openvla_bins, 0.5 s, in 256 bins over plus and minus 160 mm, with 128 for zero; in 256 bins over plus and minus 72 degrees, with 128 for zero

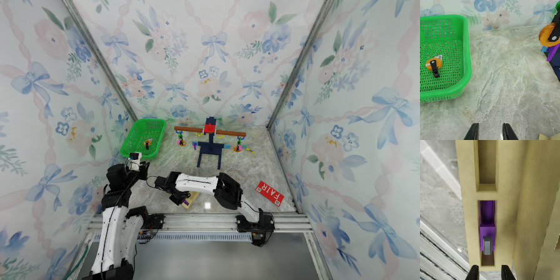R -155 335 787, 3 63 78, 56 -65 51, 20. L -354 131 758, 17 -43 89, 98 14 -11, 23. Camera 898, 0 -63 -78

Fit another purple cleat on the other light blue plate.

128 137 139 128 128 128 52 128 128 128 128 128 128 64
